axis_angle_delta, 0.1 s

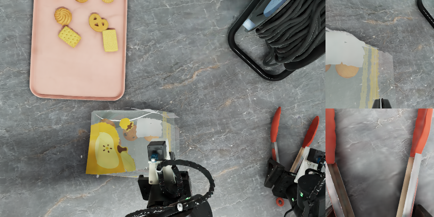R 207 -296 14, 57 -16 -81, -27 -96 -1, 84. L 243 35 104, 68 -29 -68, 2 -91 41, 2. Camera 293 209 854, 8 -21 -98, -1 -98 20

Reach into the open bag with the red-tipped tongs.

right position: -0.5 0.0 -0.4; rotation: 0.22 0.97 0.09 1.3
left position: 0.0 0.0 0.0; rotation: 0.50 -0.66 0.55 0.1; gripper: 0.0
